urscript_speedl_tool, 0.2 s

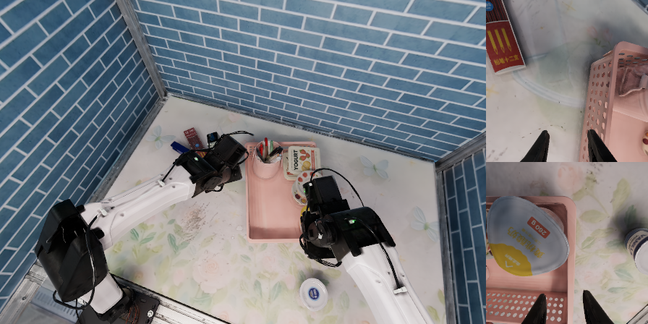R 174 604 106, 3 99 13, 5 13 -99, 36. L -48 644 312, 15 87 48, 96 -25 16, 40. Camera 752, 0 88 47, 100 0 0

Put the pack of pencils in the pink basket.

speedl(in_tool([0.222, 0.043, -0.052, 0.07, -0.01, -0.03]), a=5) # right
rq_move(155) # right
speedl(in_tool([0.169, -0.137, 0.054, 0.58, -0.11, -0.35]), a=5) # left
rq_move(65) # left
